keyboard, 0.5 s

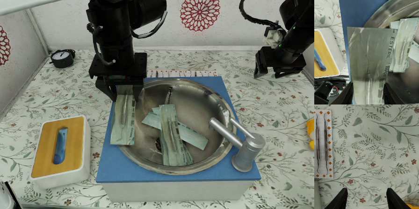R 334 366 479, 2 94 33, 100 -1 -3, 59. L -74 288 306, -1 100 1, 100 1 1, 43. Camera 486, -1 72 70, 100 2 0

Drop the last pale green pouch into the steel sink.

L> d61 f12 w10 q5 l1 x6
